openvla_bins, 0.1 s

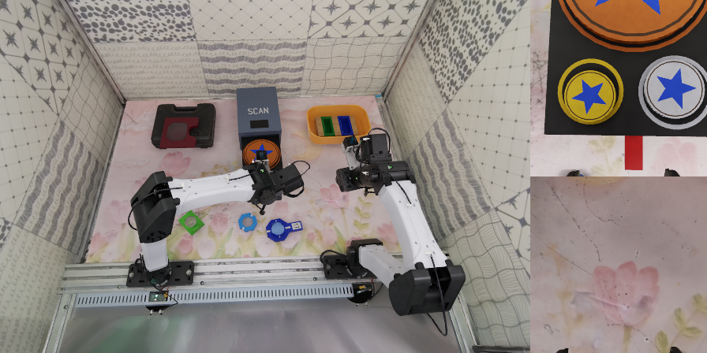R 253 5 876, -12 4 99, 97 -21 12, 53. L -8 37 913, -6 -4 100, 100 -7 6, 50. Camera 941, 0 -49 -87

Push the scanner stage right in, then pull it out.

128 128 128 128 128 128 152 128 131 134 127 128 128 141
